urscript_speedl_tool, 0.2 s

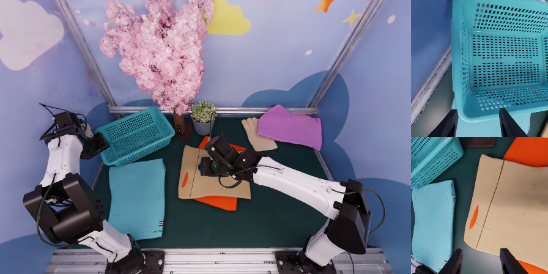R 9 614 346, -44 79 42, 90 41 17, 46. L -432 616 439, -8 86 50, 83 -22 51, 50. Camera 793, 1 77 63, 100 -1 0

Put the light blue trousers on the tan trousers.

speedl(in_tool([-0.054, -0.204, 0.114, 0.18, -0.31, 0.11]), a=5) # right
rq_move(129) # right
speedl(in_tool([0.021, -0.032, 0.010, 0.04, 0.06, -0.03]), a=5) # left
rq_move(112) # left
